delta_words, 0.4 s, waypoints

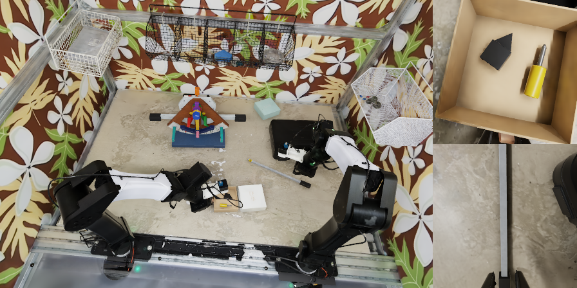R 328 802 441, -21 97 11, 46 0 89, 19. L -4 858 339, 49 87 12, 23 1 -97, 23. Camera 876, 2 82 57, 100 -3 0

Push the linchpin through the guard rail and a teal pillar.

R tipaway 0 open 1 L left 7 up 25 near 3 tipnear 1 cw 1 open 1
